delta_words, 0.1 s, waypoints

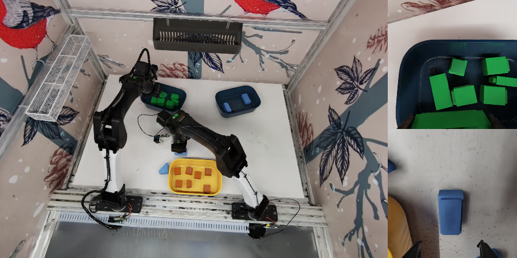R -44 901 392, 2 100 0, 4 0 100, 53. L -191 843 692, 16 83 53, 94 3 -33, 64. Camera 978, 2 88 48, 100 -2 0

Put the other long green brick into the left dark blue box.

R left 2 tipaway 0 open 1 L down 4 tipnear 1 close 41
